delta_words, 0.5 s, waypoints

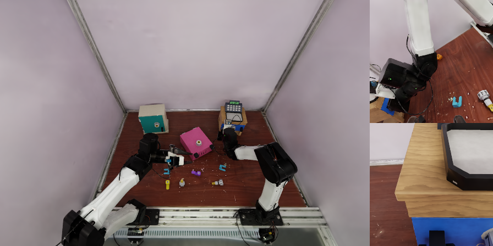R 249 772 594, 9 33 94, 100 0 -9, 13. L 9 594 300, 98 18 4, -7 57 -82, 30. Camera 873, -1 77 64, 100 2 0

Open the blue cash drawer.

R right 2 down 8 near 36 tipaway 0 close 13 L right 0 tipaway 0 open 1
